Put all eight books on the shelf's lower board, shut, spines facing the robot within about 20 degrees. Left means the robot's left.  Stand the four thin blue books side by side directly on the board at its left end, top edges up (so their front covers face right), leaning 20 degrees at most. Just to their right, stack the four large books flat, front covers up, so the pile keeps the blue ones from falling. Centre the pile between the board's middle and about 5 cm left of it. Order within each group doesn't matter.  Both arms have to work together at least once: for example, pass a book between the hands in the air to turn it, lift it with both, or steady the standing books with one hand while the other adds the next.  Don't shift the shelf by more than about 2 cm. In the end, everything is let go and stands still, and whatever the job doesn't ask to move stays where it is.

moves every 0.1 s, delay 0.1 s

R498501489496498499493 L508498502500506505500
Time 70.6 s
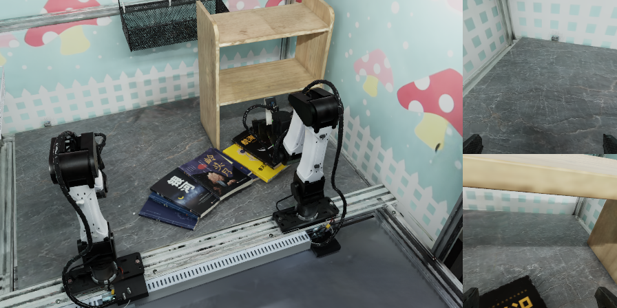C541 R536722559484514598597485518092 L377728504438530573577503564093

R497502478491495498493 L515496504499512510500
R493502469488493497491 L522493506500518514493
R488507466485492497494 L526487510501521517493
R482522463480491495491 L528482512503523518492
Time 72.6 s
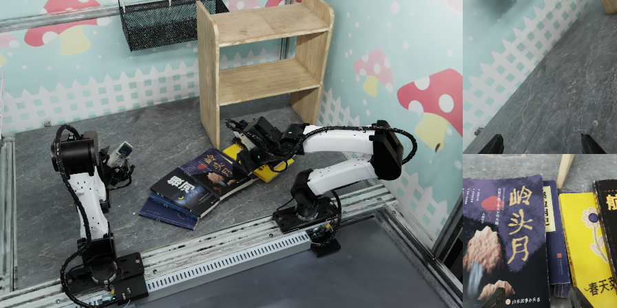C541 R513727503455572553575498566050 L412726511513513598572567481058

R498505464485498495500 L530491505508524519500
R498510467484498495500 L530495505507523519500
R497512468484497495500 L530498503506523519500
R498508478488499497500 L531502503505524518500
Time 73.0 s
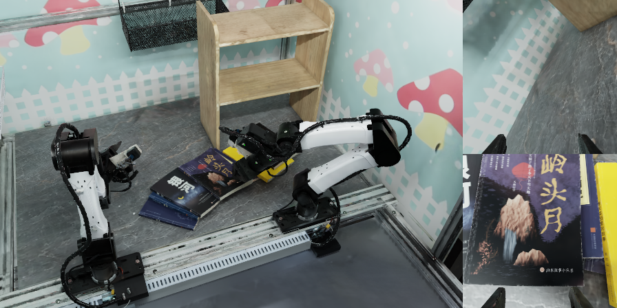C541 R511730492457581540571503570050 L419724513532510594554580473054

R499501487492500499500 L532504502505524518500
R499496494495502501500 L533506502505524517500
R499494497497502502500 L532508500505524517500
R499493498 L531509500505524517500
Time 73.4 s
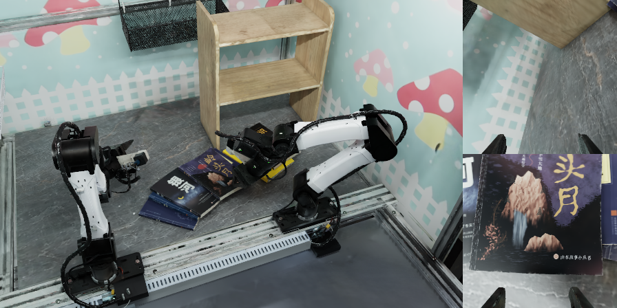C541 R511733488459585534570506571050 L427724514549513586533589468054

R500493498 L530509500505524517500
R500494498 L530510500504524517500
R500497499 L530513499504524516500
L528514498503523515500
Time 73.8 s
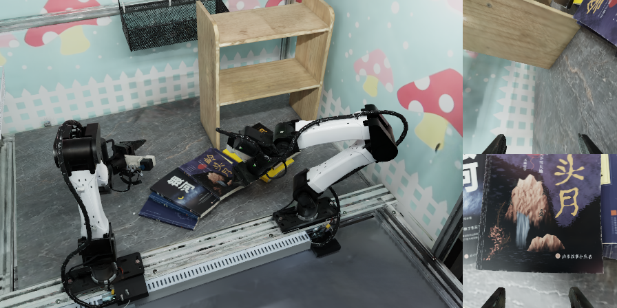C541 R511732488458584533571508570050 L435725516564518575510595469054

L525515497502521513500
L521514496501518510500
L515511495500514506500
L512510495500512505500
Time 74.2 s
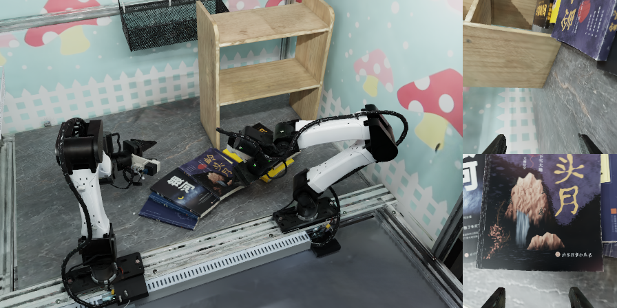C541 R511732488458585533571508570050 L441728517573524564492596473054

L512508496500511504500
L513506498501512504500
L514506498501512504500
L513506498500512504500
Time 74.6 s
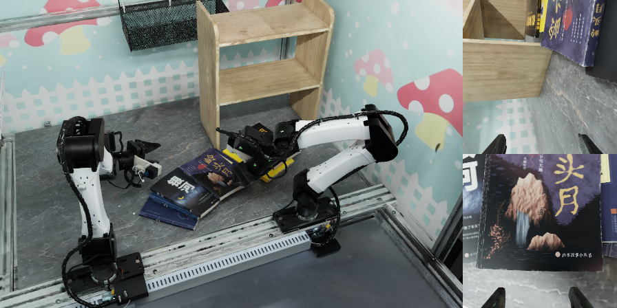C541 R511732488458585533571508570050 L444730517576528559483596476054

L511505497499510503500
L509504496499508501500
L507503495498506499500
L506502495498505498500
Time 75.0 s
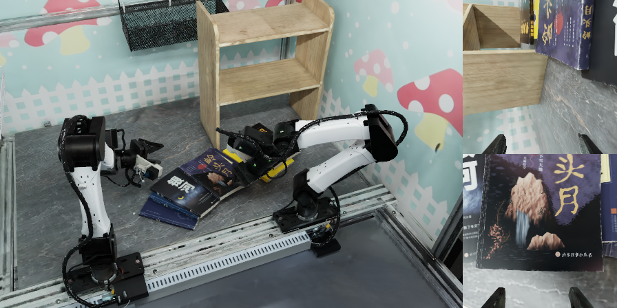C541 R511732488458585533571508570050 L445731517578530555477595479054

L506500496498504498500
L505500496498504498500
L505499497498503498500
L503499498499502498500
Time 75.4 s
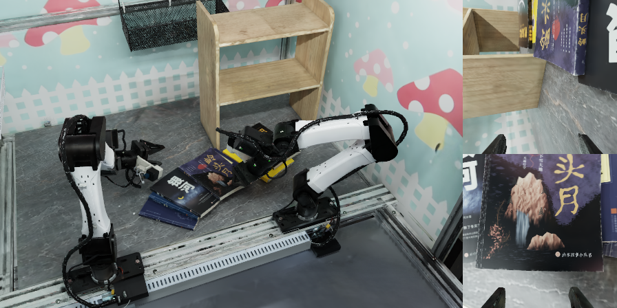C541 R511732488458585533571508570050 L446732516580531552477595479054

hold
hold
hold
hold
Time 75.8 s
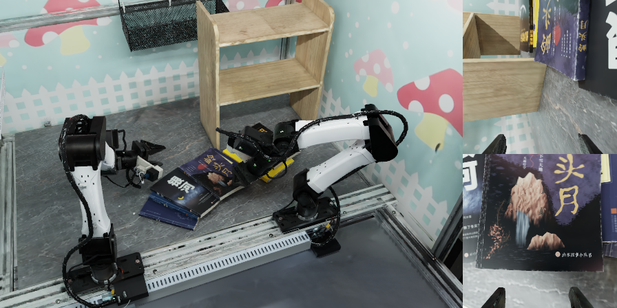C541 R511732488458585533571508570050 L447732516581530551478595479054

hold
R501509497499500499500
R503518495
R505526493498501498500
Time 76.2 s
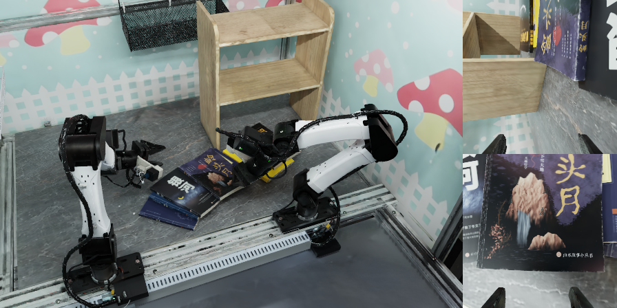C541 R510732487458585532571508570050 L447732516581530551479595478054

R509532493497502496500
R508535497498503496500
R506535500499503498500
R503530502 L500502501
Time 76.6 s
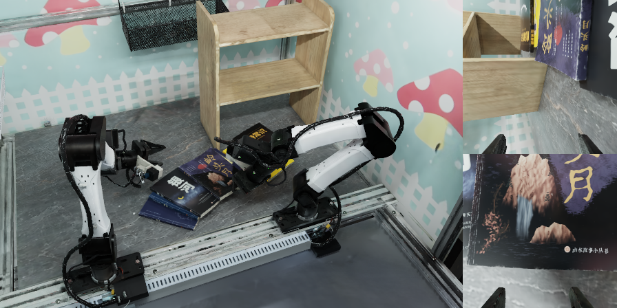C541 R511739485460586531570508571050 L447732516581530551479595478054

R501521504 L500504501
R496512508 L501506501499500501500
R494510509501502502500 L502506501
R493510512502501501500 L502505501
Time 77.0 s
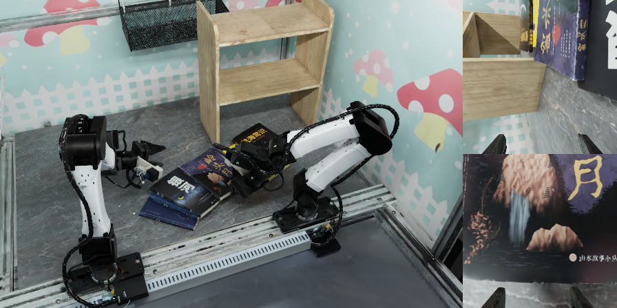C541 R509744487459586531571508570050 L447733516581530551479595478054

R491509513 L501506501
R488508517503500502500 L500506502
R486506518504499504500 L500506502501500502500
R482503518505499505500 L501505502
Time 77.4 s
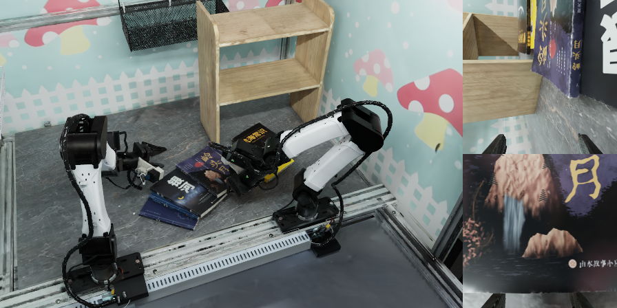C541 R506746491460585533573507568050 L448734516581530550479595477054

R482502518505499506500 L501505502
R486502513504499505500 L500504503
R487500512504499505500 L500504503
R489501511504499504500 L500503503
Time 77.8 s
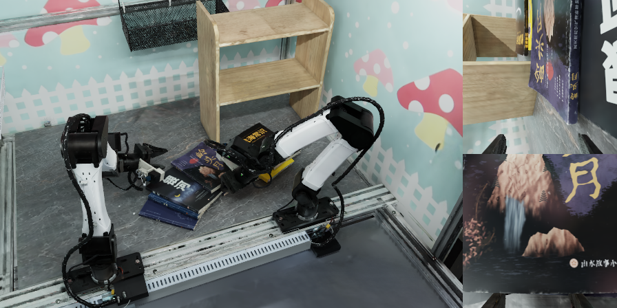C541 R501746496456582537572508569050 L448735516582530549479595477054

R490501511503500503500 L500503503
R491501510503500503500 L499503503
R493501509502500502500 L499504503
R493500509502500502500 L499504503
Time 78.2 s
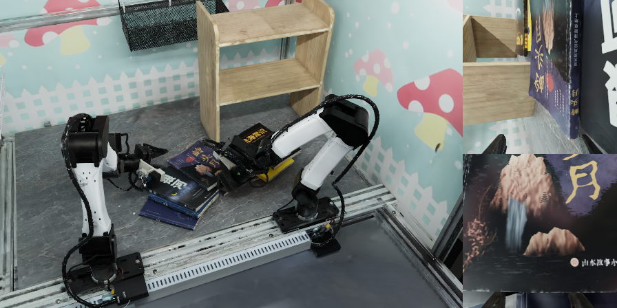C541 R498746498454580539572508569050 L449736516582530549479595477054

R493500509 L499504503500499502500
R493500509502500502500 L499504503
R495500507 L499503503
R497500504 L499503503
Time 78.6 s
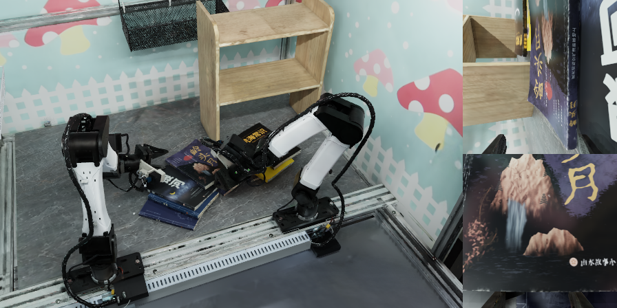C541 R496746500453579540572508569050 L449736516582530549478595477054

R499501503 L499503503
R500501502 L499503503
R500501502 L498503502
R501501502 L498503501
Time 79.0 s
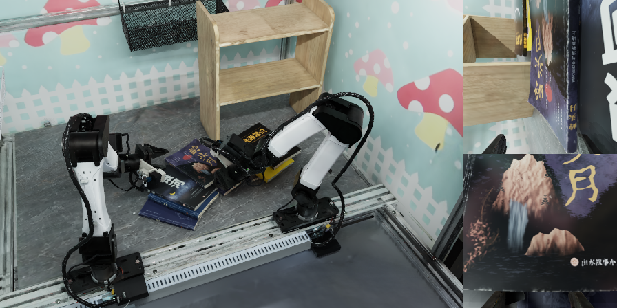C541 R496746501452578540572508569050 L449736517582530549478595478054

R501501502 L499503501
hold
R501502500
R502502500
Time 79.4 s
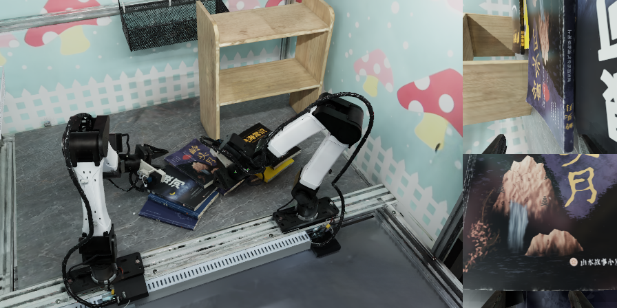C541 R495746501452578541571508569050 L449737517581532550477595477054

R502502499
R502502499
R502502499
R502502499
R502502499
R502502499
R502502499
R502502499
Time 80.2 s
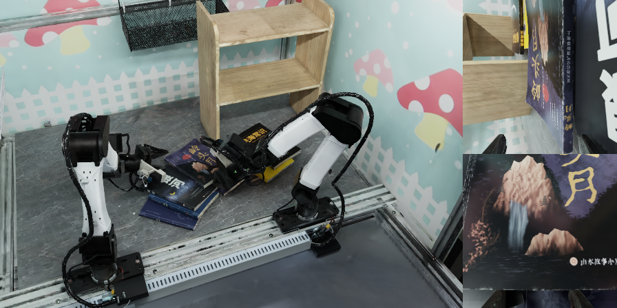C541 R495746501452578541571508570050 L449737517581532550477595477054

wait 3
R501500500 L496498506501500499500
L493496512
L489496518502499498500
L487497520502499497500
